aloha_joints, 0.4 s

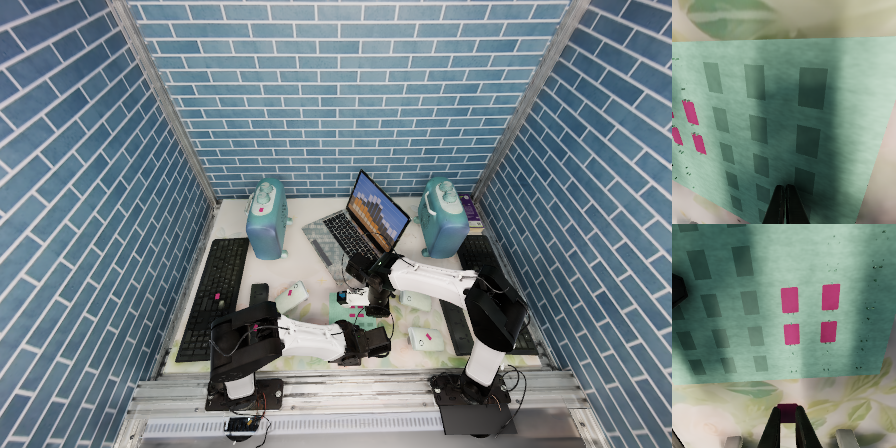R joints 49 104 72 -58 0 -37, 211 -62 60, 0 0 -100, 100 -8 0, 11. L joints -76 100 51 -32 -23 15, 136 19 15, 41 -5 -91, -91 -1 -41, 0. Camera -129 64 884, 64 -1 -77, -2 -100 0
[-1.332, 1.745, 0.898, -0.563, -0.395, 0.267, 0.00, 0.859, 1.809, 1.251, -1.017, -0.008, -0.640, 0.11]

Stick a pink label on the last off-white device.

[-1.333, 1.745, 0.898, -0.564, -0.396, 0.267, 0.00, 0.694, 1.487, 1.093, -1.091, -0.149, -0.485, 0.00]
